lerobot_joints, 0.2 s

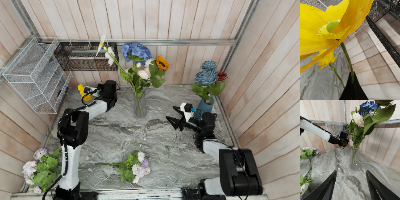R joints 1 81 28 53 -55 0, 345 -168 226, 58 82 -1, 82 -58 -2, 70. L joints -17 131 95 9 -58 -72, 590 277 162, 70 68 -23, 59 -35 73, 0. Camera -117 -42 901, 63 -2 -77, -3 -100 0
{"right_j1.pos": 0.7, "right_j2.pos": 81.4, "right_j3.pos": 27.8, "right_j4.pos": 52.9, "right_j5.pos": -54.5, "right_j6.pos": -0.4, "right_grip.pos": 75, "left_j1.pos": -16.7, "left_j2.pos": 130.6, "left_j3.pos": 95.1, "left_j4.pos": 9.3, "left_j5.pos": -58.3, "left_j6.pos": -71.5, "left_grip.pos": 0}

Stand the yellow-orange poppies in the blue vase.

{"right_j1.pos": 0.7, "right_j2.pos": 81.4, "right_j3.pos": 27.8, "right_j4.pos": 52.9, "right_j5.pos": -54.5, "right_j6.pos": -0.4, "right_grip.pos": 75, "left_j1.pos": -16.6, "left_j2.pos": 130.5, "left_j3.pos": 95.0, "left_j4.pos": 10.7, "left_j5.pos": -57.9, "left_j6.pos": -72.5, "left_grip.pos": 0}
